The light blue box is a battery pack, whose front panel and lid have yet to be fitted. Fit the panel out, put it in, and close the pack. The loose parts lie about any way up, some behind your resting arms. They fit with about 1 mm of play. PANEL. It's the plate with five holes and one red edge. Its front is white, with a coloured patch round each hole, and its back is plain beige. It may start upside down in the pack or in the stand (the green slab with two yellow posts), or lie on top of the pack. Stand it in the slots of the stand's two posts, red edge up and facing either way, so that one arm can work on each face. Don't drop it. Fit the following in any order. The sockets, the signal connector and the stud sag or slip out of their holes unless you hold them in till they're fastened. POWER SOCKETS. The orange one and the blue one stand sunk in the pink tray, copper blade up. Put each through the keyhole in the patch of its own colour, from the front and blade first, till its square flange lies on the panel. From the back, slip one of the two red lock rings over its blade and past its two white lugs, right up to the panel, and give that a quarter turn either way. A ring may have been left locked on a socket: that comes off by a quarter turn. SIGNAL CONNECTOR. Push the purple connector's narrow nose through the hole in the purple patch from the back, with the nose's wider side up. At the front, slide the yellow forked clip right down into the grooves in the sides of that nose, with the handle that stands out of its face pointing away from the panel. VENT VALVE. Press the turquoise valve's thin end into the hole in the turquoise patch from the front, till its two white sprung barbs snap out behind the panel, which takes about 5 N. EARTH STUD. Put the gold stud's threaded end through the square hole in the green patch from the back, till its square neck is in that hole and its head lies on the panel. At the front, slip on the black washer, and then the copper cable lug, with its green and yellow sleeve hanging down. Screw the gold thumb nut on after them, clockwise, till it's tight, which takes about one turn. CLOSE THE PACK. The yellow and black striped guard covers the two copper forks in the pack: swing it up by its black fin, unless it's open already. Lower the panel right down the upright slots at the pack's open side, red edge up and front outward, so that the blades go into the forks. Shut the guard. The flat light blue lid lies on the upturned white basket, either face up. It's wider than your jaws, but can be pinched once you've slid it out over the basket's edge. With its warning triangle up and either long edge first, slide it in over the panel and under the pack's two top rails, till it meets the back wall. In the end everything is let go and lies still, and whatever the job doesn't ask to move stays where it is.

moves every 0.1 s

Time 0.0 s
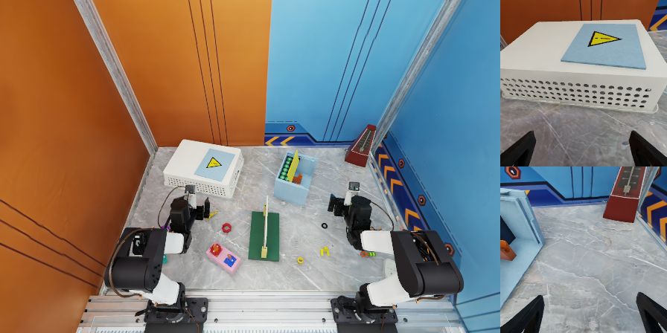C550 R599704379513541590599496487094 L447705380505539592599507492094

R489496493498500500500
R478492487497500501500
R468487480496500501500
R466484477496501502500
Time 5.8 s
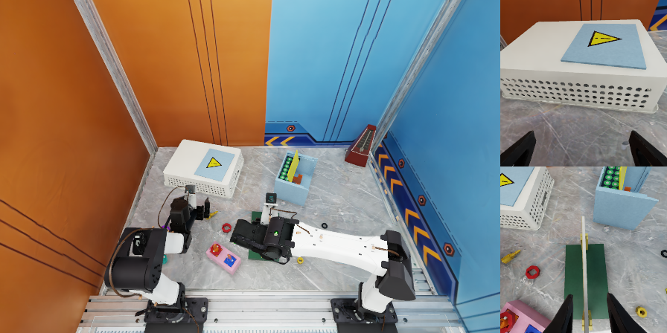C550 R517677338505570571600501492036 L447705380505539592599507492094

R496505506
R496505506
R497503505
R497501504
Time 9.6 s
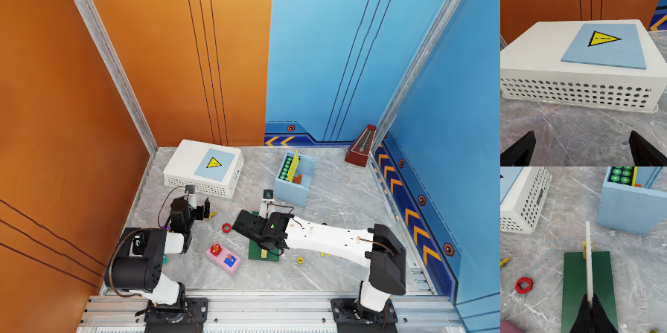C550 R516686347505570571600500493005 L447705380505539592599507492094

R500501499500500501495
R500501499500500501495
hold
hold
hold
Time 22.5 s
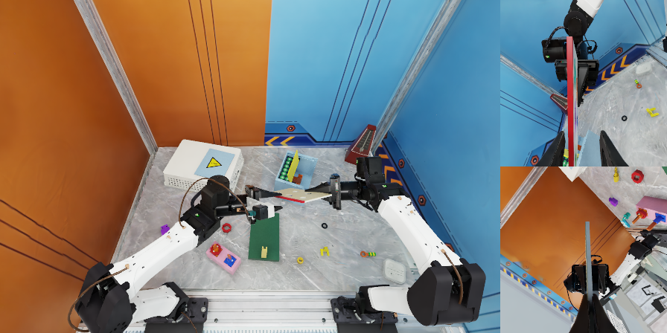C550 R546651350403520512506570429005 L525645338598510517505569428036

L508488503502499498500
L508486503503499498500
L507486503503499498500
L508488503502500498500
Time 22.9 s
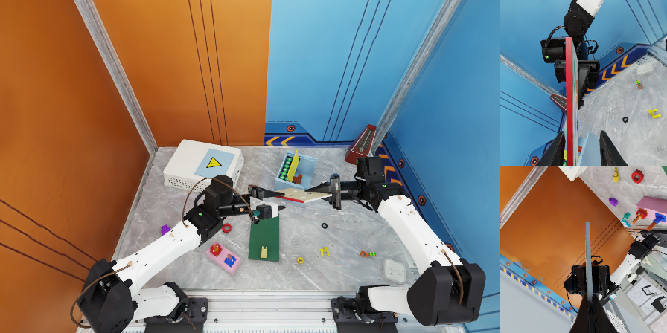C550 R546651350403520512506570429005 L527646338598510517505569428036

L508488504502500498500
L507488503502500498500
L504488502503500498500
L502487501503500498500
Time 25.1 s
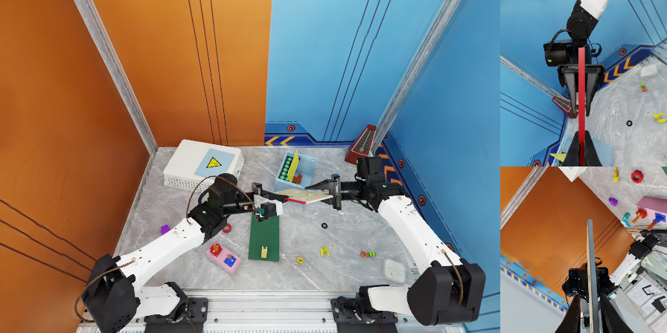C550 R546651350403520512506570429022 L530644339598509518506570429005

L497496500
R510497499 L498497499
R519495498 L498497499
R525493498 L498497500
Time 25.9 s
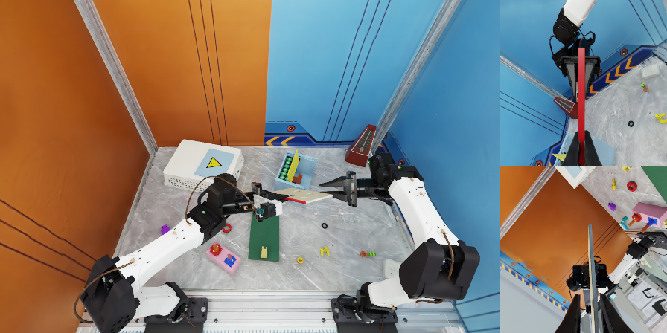C550 R558650352404522514506570429022 L530643339598508518507571430005

R505502485510495500500 L497505502492493501495
R499505484517494498500 L496510504487487502495
R498509486522494496500 L496516504482483504495
R498513486524494495500 L496522504479480505495
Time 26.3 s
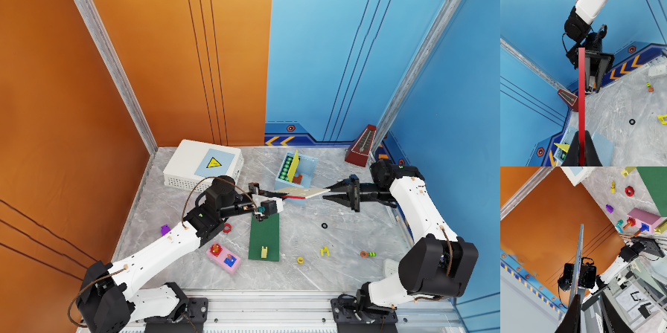C550 R559652349403522513509577437022 L528641340596509526514568428005

R499512487528494493500 L496527507477479505495
R499513489530494492524 L494529510476477505495
R500515491530494491524 L493530511476476505495
R500516491530494491512 L492528510477476505495
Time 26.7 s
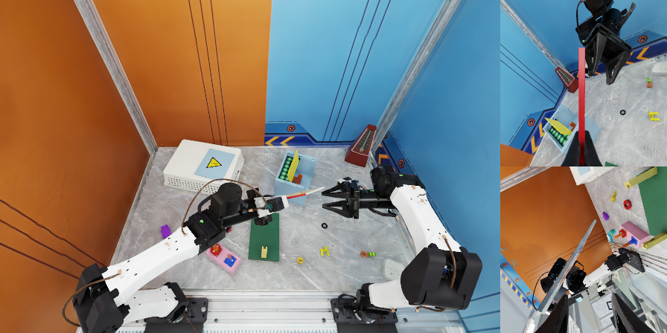C550 R559655346404524514516589458045 L528645340589518541526554420005

R500517492530494491500 L491524509478476505495
R500517492530494491500 L491519509478476504495
R500516492531494491500 L491514509479475503495
R500516493531493490500 L492514509480475502495
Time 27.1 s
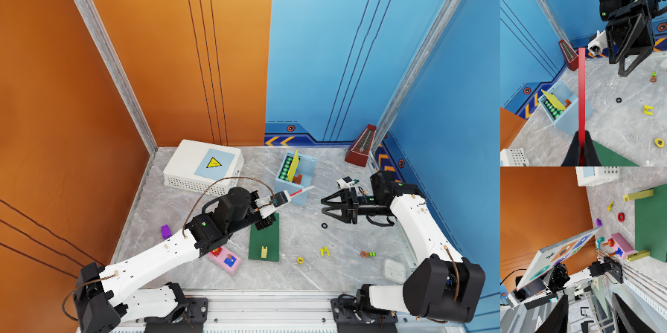C550 R559660342405527516525596486045 L526650342577532555543538418005

R500516493531493490500 L493520509479475503495
R500517493530493490500 L492525509478476505495
R499518492530493490500 L492526508478476505495
R499517492530493490500 L491524507479476505495
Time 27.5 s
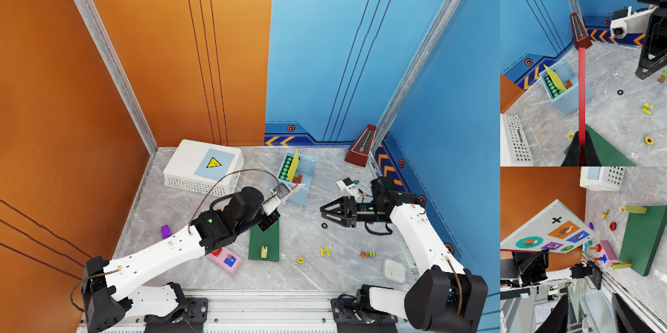C550 R559665340406530518532594512045 L525653344563545563558525423005

R499516493531493490500 L491524505479476505495
R500516494531493490500 L491525505479475505495
R500517494530493490500 L490526504479475506495
R500517494530493489500 L489526503479475506495
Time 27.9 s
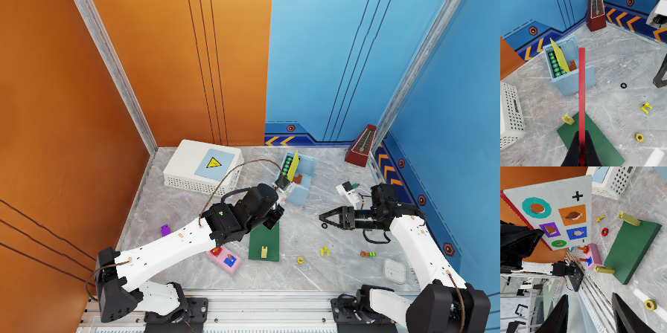C550 R559669337408532521537586535045 L524656345551557565571514431005

R499516495530493489500 L488526502480476507495
R499516495530493489500 L487527501480476507495
R500516495530493489500 L487527500480476507495
R500517495530493489500 L486528500479476508495
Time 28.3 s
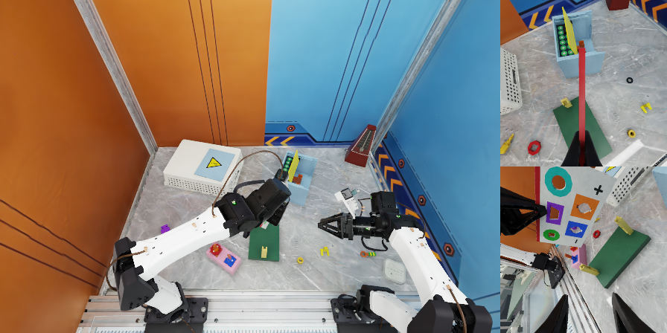C550 R559673334409534524542570557045 L523659347536570562584504446005

R500516495530493489500 L485527499479476508495
R500516495530493489500 L485528498479476509495
R500516496530494489500 L483528498479476509495
R500516496529494488500 L481529498479476509495
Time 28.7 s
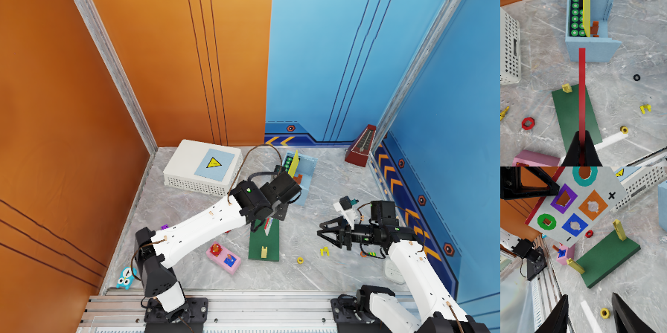C550 R559678332411535528543549576045 L522663348523581554593498464005

R500515496528494488500 L481529497479477509495
R501511499522495491500 L483525495483482509495
R501510500519496492500 L485522493485486508495
R501511500517496492500 L486520492487489508495
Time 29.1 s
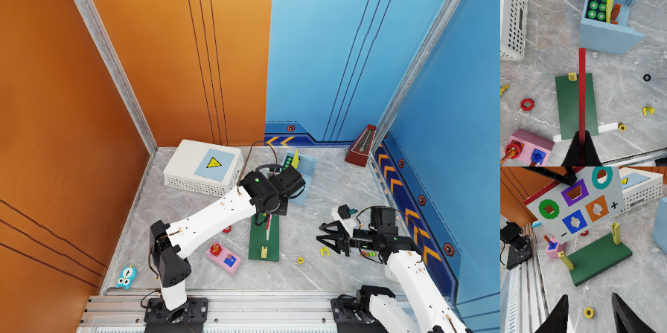C550 R559682330412536531542527587045 L520666349512589544598496482005

R500511498518497492500 L487519494488489508495
R500509498515497493500 L489519495489491508495
R500509498515497493500 L489518495491493508495
R501509499515497493500 L489517495493495508495
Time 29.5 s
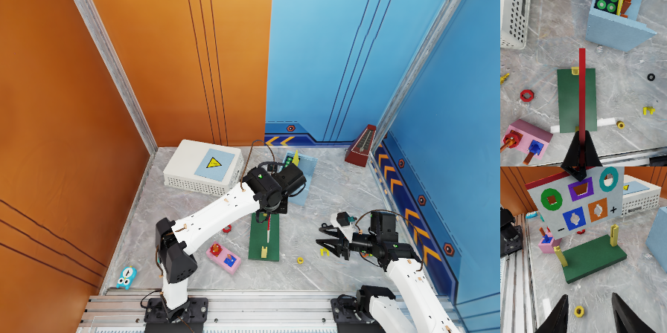C550 R559684329413537534541512590045 L519668348508591540599496488005

R500510499513497494500 L490514495494497507495
R500506500509498495500 L492513496495497507495
R500504501506499496500 L492513497496498507495
R500503502504499497500 L493512497496498506495
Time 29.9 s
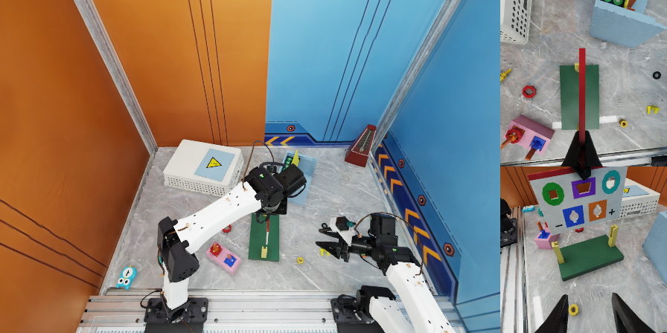C550 R559685328414537535540504592045 L518669348505593537599499490005

R500503501503499498500 L494509498498499504495
R500503501503499498500 L496505499499499503495
R500502500 L497503500
R500502500 L498503500
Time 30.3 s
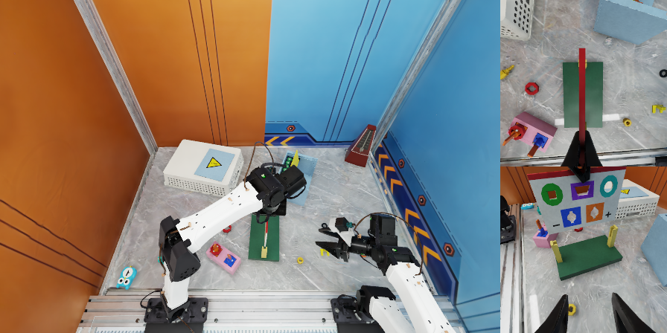C550 R559685329414537536539501592045 L517671347503593535600501491005

R500502500 L499502500
L499502501
L499502501
L499502501
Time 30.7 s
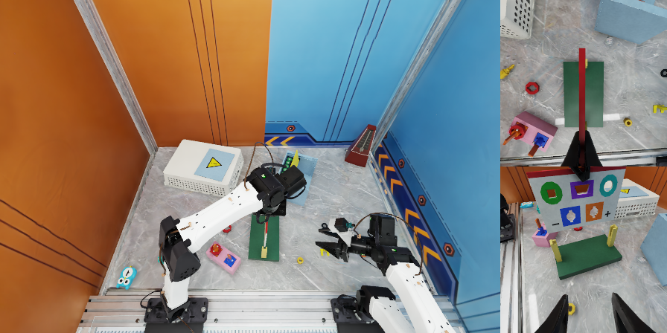C550 R559686329415538536539500592045 L517671347502594535600501491005

hold
hold
hold
hold
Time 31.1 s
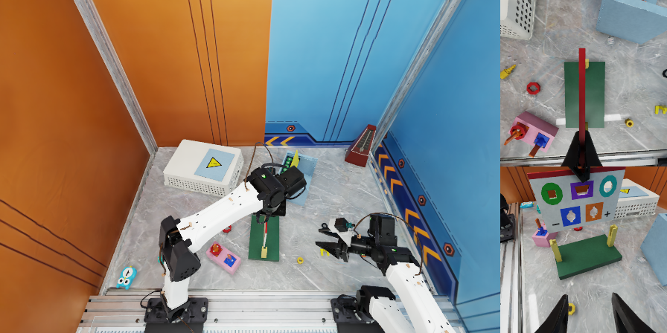C550 R559686329415538536539500592045 L517671347501593535600502491005

hold
L501503501
L502506502
L502505502
L503503503502500498495
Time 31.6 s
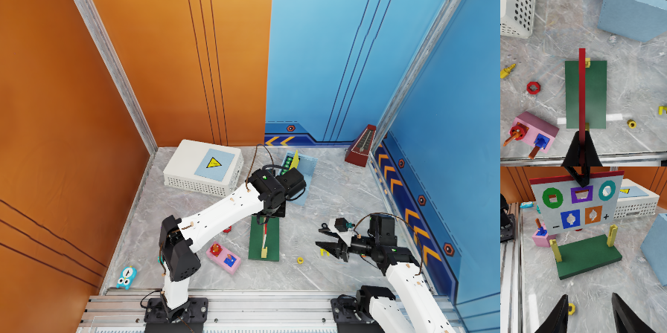C550 R559686329415538536539500592045 L517673347500594535600503491005

L503504504503500498495
L503503503502500498495
L503501502502500497495
L503499502503500497495
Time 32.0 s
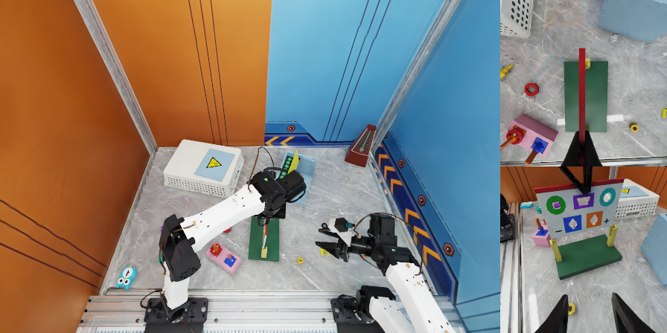C550 R559686329415538536539500592045 L517677348499594535600504491005

L502499501502500497495
L501495501502500497495
L501494499501500497495
L500493498
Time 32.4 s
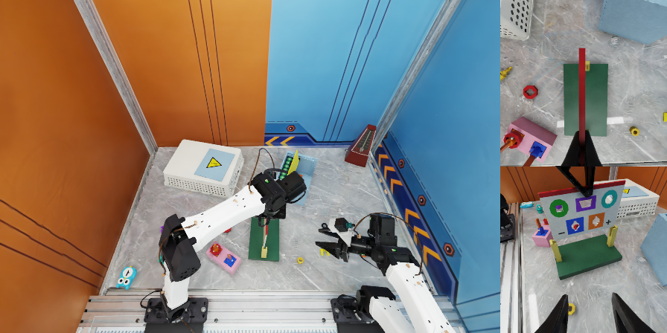C550 R559686329415538536539500592045 L517678349499593537600504491005

L500494498
L500493498
L500494498
L500494498
L501494498
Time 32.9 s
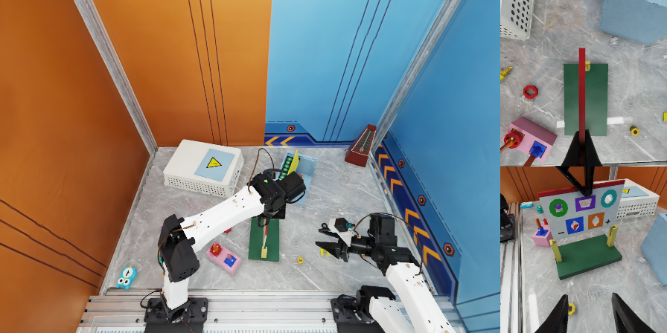C550 R559686329415538536539500592045 L517677349499593537600504491005

L501495498
L501496499
L502498499
hold
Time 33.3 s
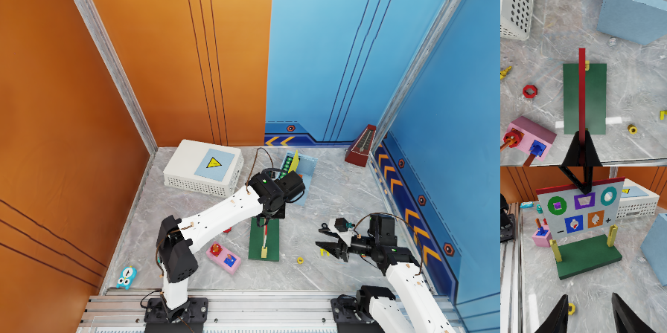C550 R559686329415538536539500592045 L517676348501593537600502491005

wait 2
L502501500
L504503501500501498495
L504505501
L503507501
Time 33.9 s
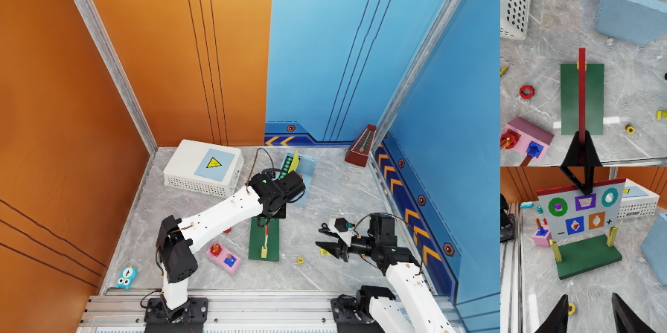C550 R559686329415538536539500592045 L518677348503593537600501491005

L500508500
L500507500
L499506500
L498506500500500502495
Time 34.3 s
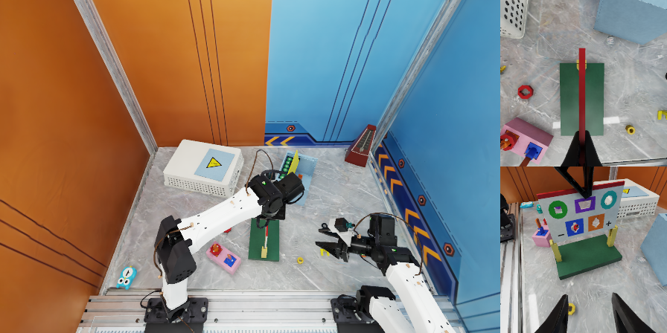C550 R559686329415538536539500592045 L518678348503593537600500491005

L499505501
L499504501
L499503501
L499504501
L499504501
L499503501
L499503501
L499503501
L499503501
L499503501
L499503501
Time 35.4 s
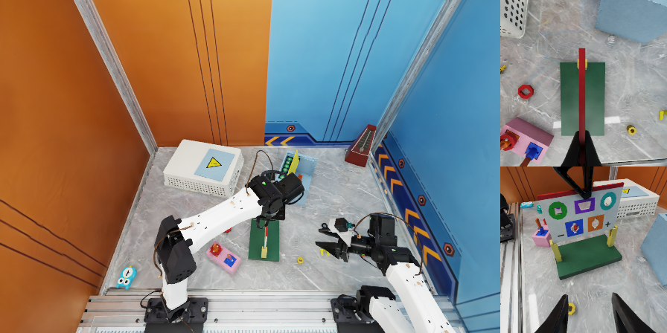C550 R559686329415538536539500592045 L517678348503593537600501491005

L500502501
hold
hold
hold
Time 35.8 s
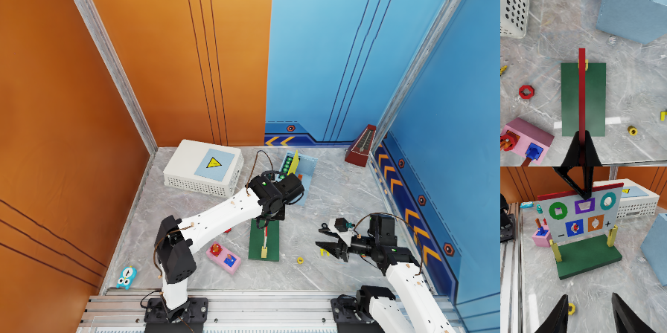C550 R559686329415538536539500592045 L517679348502593537600501491005

hold
L501506500
L501512500
L501516500
L500516500
L500511500
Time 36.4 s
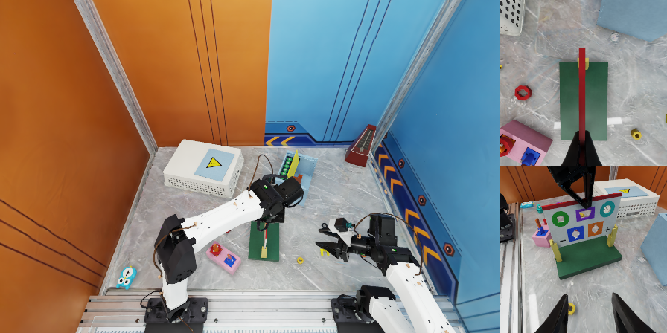C550 R559686329415538536539500592045 L517684348501593537600502491005

L500508500
L500506500
L500503500
L500504500
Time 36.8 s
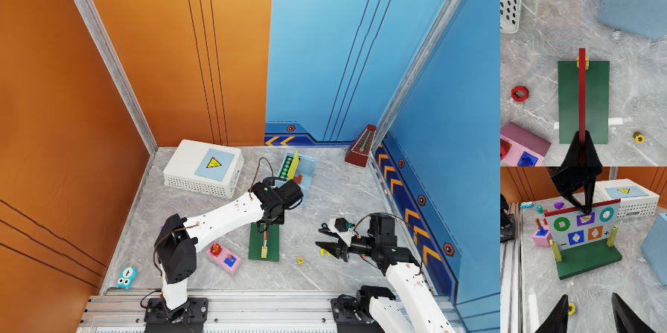C550 R559686329415538536539500592045 L517686348501593537600502491005

L499504500
L499504500
L499503500
L500503500
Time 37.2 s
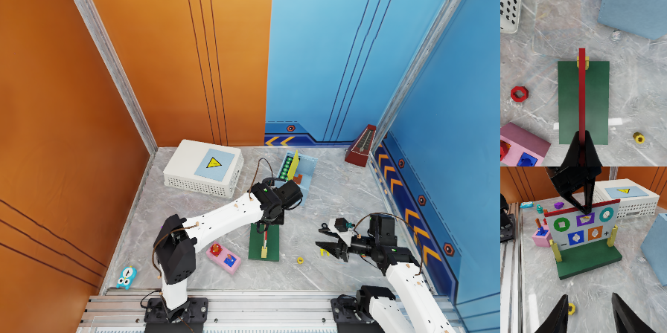C550 R559686329415538536539500592045 L517687348502593537600502491005

L500504500
L500503500
L500503500
L500504500
L500504500
L500504500
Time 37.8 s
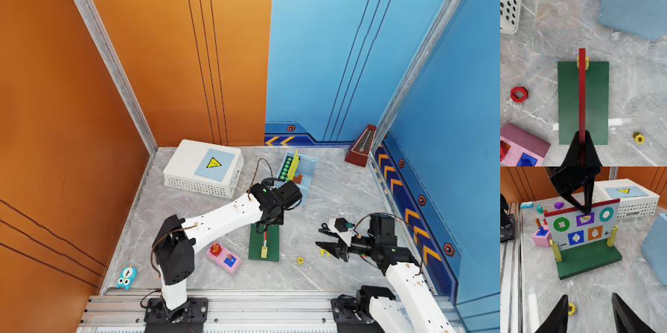C550 R559686329415538536539500592045 L517686348502593537600501491005

L500504500
L500504500
L500504500
L500504500
L500504500
L500504500499500500514
L500504500499500500514
L500503500499500500511
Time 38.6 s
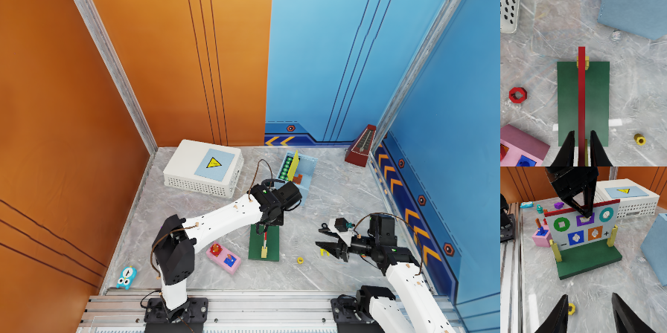C550 R559686329415538536539500592045 L517688348502593538600501491017

hold
hold
hold
L499488498
L499477496
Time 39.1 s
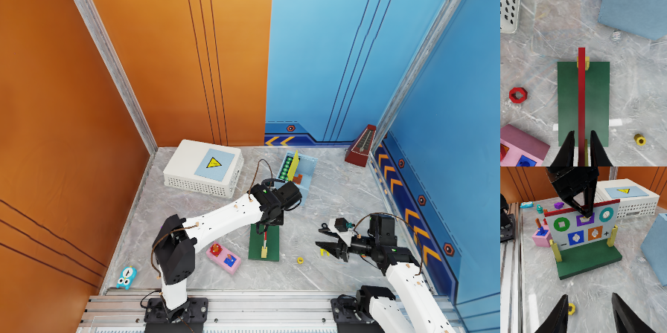C550 R559686329415538536539500592045 L517688348502593537600501491017

L500467495
L499464493
L489477489496496501500
L480491485494491501500
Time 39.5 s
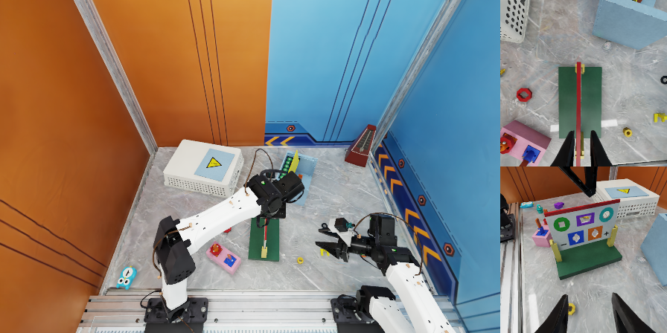C550 R559686329415538536539500592045 L518677349505592539600498492017

L470501481491485500540
L464501480490480498540
L460499478490476496520
L460496477491475494500
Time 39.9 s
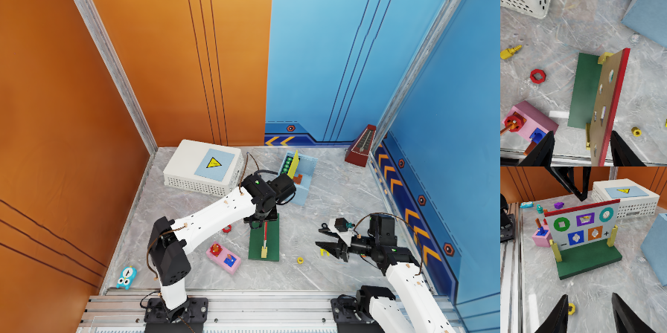C550 R559686329415538536539500592045 L509679346497595532600501508057

L461499476491474493500
L461503476490474493500
L462507477490474493500
L464509477490474493500
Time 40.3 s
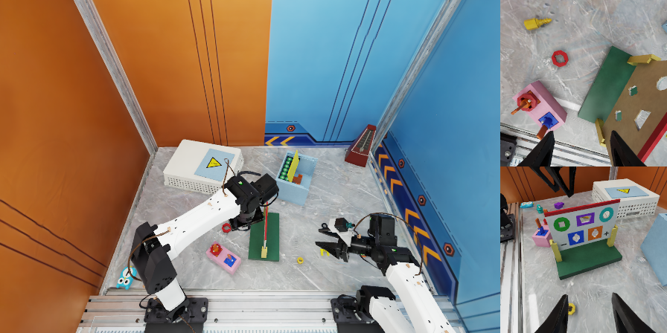C550 R559686329415538536539500592045 L495682341493597522593498537057

L465512476490474493500
L466513477490475493500
L467516477491475493500
L470517479492475493500
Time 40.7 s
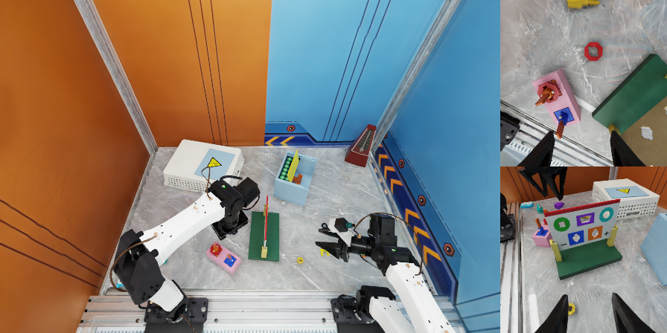C550 R559686329415538536539500592045 L484687336492599512582500557057

L481511483494482493500
L486509486495485493500
L488509487496486494500
L486511486495487495500
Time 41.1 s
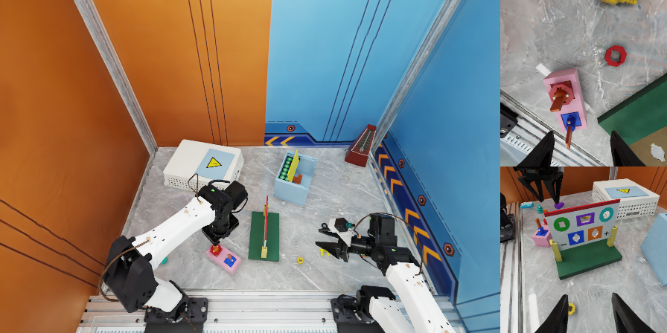C550 R559686329415538536539500592045 L477693333495600505569500572057

L487509487495488495500
L493504490497492496500
L495502491498493496500
L496502491498494496500
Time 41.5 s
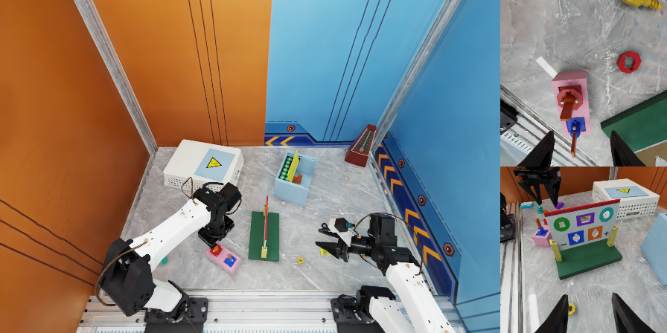C550 R559686329415538536539500592045 L474696332496600502563501578057

L494503490498494496500
L493503490497494497500
L494503490498495497500
L494503490498495497500
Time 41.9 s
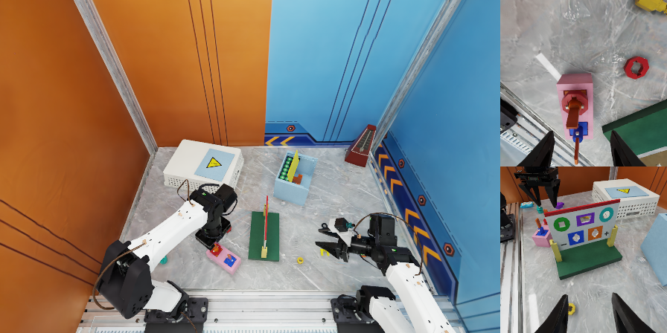C550 R559686329415538536539500592045 L472698331497600500559501581057

L495502490498495497500
L498500492498496497500
L500498493499498498500
L500498493
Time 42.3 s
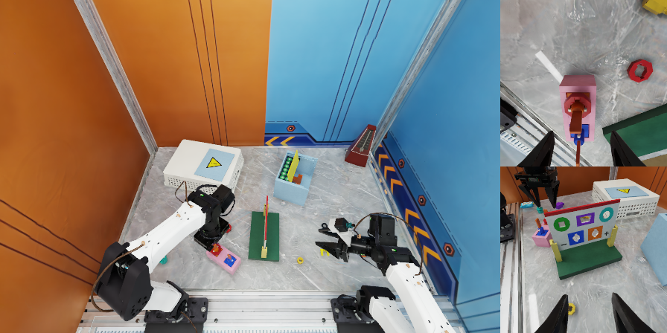C550 R559686329415538536539500592045 L471698330498600500557501582057

L500498492
L500498492
L500498493
L500499494
L499500495
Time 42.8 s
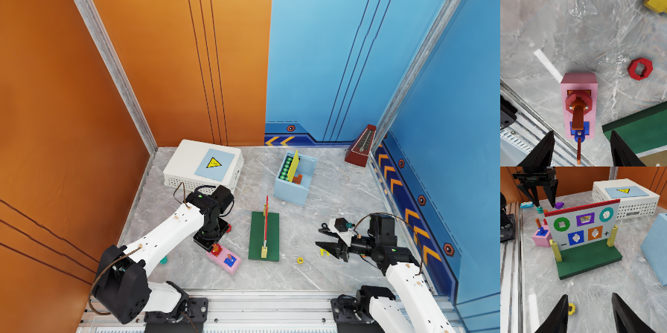C550 R559686329415538536539500592045 L471698330500600500556500583057

L499500496
L499500497
hold
hold
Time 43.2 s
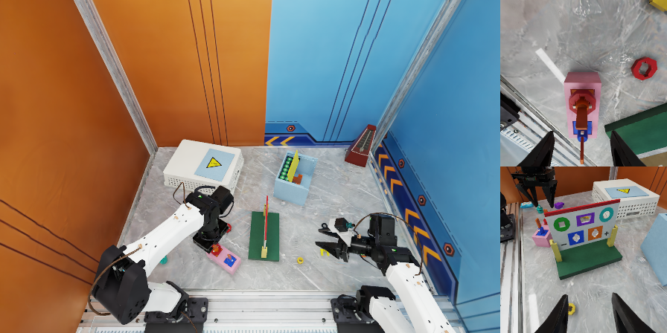C550 R559686329415538536539500592045 L470698329500600499556501583057

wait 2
L500512500
L500521500
L501522502
L504519506503500499500
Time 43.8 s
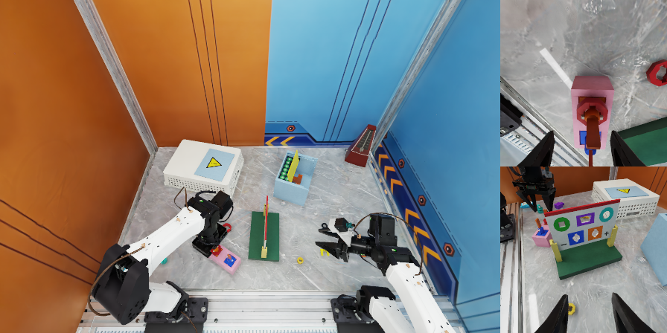C550 R559686329415538536539500592045 L469703326498600496556505583057

L505516509504500498500
L505516508504500499500
L504514508504500499500
L504509508503500499500
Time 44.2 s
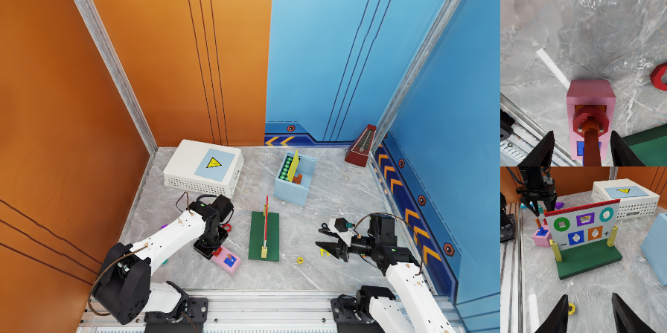C550 R559686329415538536539500592045 L469708327499600498556503583057

L503509508
L503509507
L502511506
L502511505
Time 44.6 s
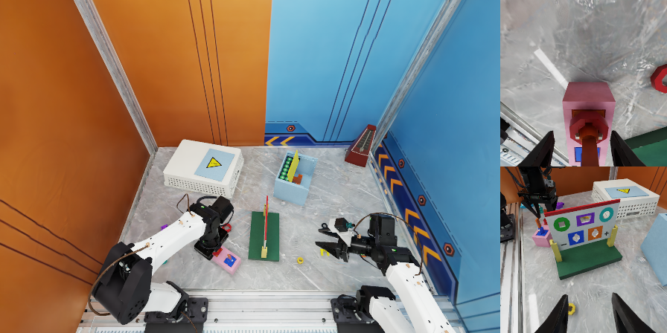C550 R559686329415538536539500592045 L470710327500600499556501583057

L502510506
L502508506
L502506506
L502504505
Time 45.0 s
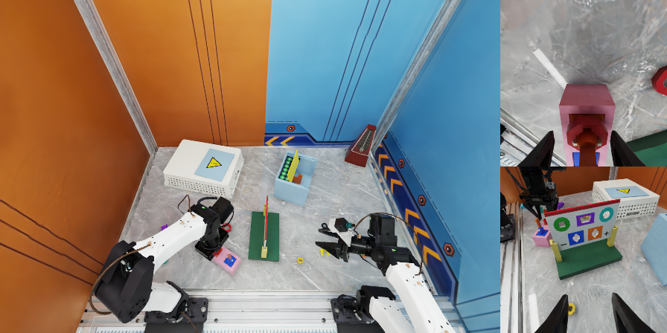C550 R559686329415538536539500592045 L470711327500600499556501583057

L502504504
L501504504
L501503503
L500502502501500501460
